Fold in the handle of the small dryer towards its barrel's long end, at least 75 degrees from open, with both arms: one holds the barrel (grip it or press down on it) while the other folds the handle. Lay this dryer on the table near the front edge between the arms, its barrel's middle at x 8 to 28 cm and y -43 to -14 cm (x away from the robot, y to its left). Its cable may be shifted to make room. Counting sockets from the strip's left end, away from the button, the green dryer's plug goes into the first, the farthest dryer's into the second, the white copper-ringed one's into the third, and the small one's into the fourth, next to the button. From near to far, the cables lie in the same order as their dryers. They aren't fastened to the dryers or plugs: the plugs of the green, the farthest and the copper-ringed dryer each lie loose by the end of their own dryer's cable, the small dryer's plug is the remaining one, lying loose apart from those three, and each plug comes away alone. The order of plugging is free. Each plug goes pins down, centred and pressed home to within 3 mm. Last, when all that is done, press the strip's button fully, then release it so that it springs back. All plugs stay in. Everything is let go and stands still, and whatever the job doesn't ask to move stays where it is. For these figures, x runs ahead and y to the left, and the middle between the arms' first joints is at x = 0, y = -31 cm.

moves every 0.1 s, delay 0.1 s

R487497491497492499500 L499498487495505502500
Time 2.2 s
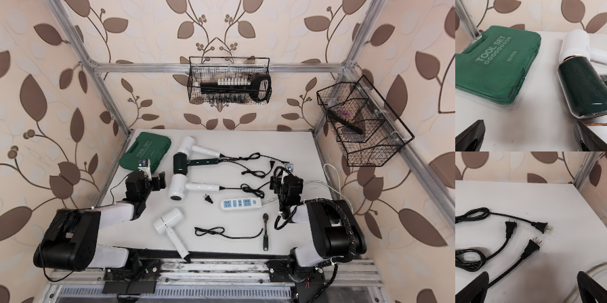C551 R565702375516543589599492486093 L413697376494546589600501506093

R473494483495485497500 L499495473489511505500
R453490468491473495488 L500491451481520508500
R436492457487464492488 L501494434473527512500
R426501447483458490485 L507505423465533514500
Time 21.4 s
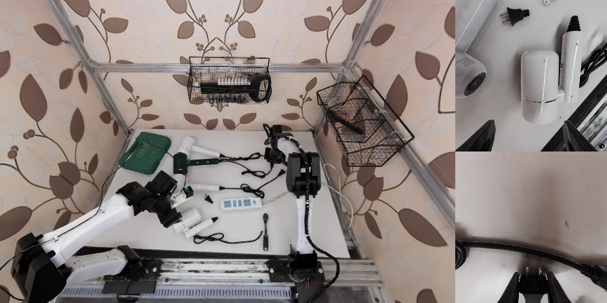C551 R558719409505597524598500479027 L451692329524595519553504415069

R500471506507500500490 L566475553516512483487
R499461508509500500490 L567475554516512482491
R491457501505504505490 L569476554516513482486
R483455495501508509490 L570475554517513482490
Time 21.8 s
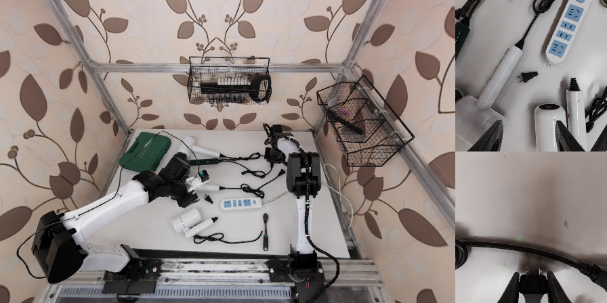C551 R558718409505597525598501479027 L469685345539587530547509412052

R469454484493515516490 L570476553517513483487
R459453475487520521490 L569476552517513483491
R451454466482525525490 L559479544515511485491
R448462456477527528490 L550482536513510487495
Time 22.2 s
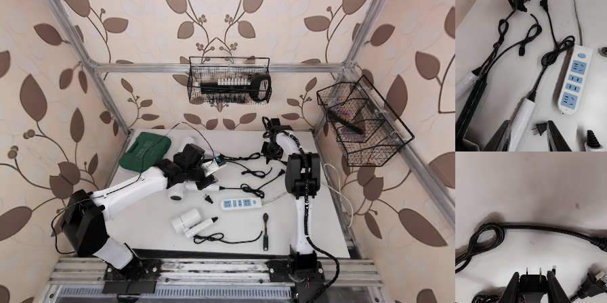C551 R549708407494598520594512467027 L488679362554575538540516410036

R446469450473528529490 L532488521509508491500
R445470447471528530490 L520493511506506494500
R443465450472529530490 L511498503503505497500
R441460453473529530490 L509500501502504498500
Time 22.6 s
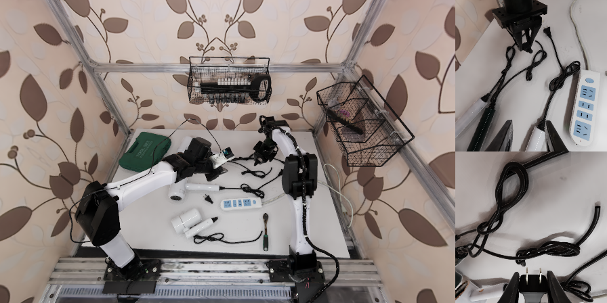C551 R533702395470596501577525441027 L497675369561568541538520410033

R440457452475529530490 L508501501501503498500
R440454454476528530490 L508501501501503499500
R448456464481525526490 L506502501501503499500
R455459476486521523490 L504501500
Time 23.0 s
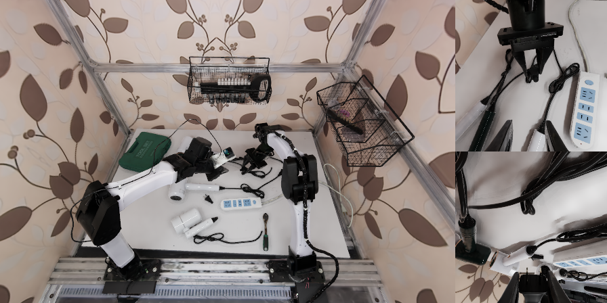C551 R516697380446583487552521417027 L498675369563567540536520409033

R472468489492515516490
R484474497497510511490
R493477502500506507490
R497479500501503505490 L499502500
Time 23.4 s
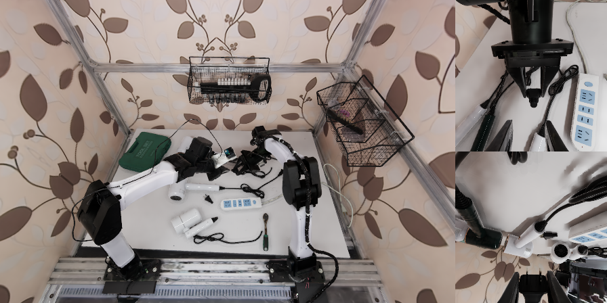C551 R507693376434574488537518409027 L499675370564566540535521409033

R498479499502502504490 L499502500
R499480498502501503490 L499502500
R500482498502501502490 L499502500
R501488498 L499502500
